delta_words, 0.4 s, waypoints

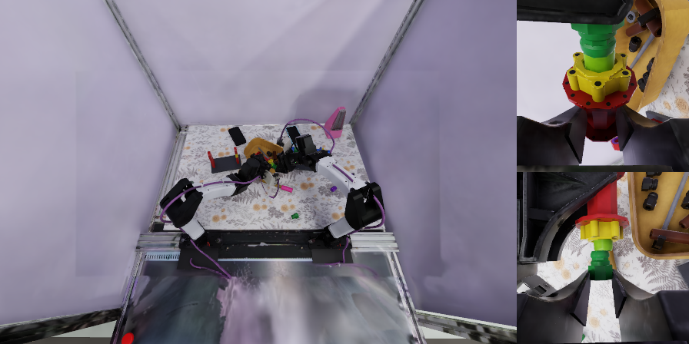R 83 791 487, -74 61 28, 53 28 80, 27. L -1 797 545, 52 40 75, -23 91 -33, 34. Camera 958, -2 86 51, 100 2 0

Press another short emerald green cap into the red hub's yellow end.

R left 4 down 1 away 5 tipaway 0 close 27 L right 2 down 2 near 1 tipaway 0 close 34
